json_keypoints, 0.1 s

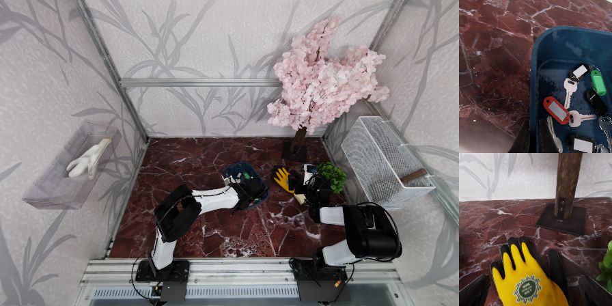R 380 -294 106, 93 12 -34, 10 -99 -8, 88. L 323 36 80, 67 22 -71, 44 -89 14, 5. Camera -123 45 894, 64 0 -77, 0 -100 0
{"right": {"points": [268.4, -308.7, 146.8, 375.0, -240.6, 110.3, 385.9, -347.7, 102.1]}, "left": {"points": [242.1, 9.6, 165.0, 328.2, 24.2, 81.6, 317.1, 46.8, 78.1]}}

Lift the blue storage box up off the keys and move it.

{"right": {"points": [268.4, -308.7, 146.8, 375.0, -240.6, 110.4, 385.9, -347.7, 102.1]}, "left": {"points": [243.3, 8.4, 165.9, 329.1, 25.4, 83.1, 320.3, 43.1, 80.0]}}
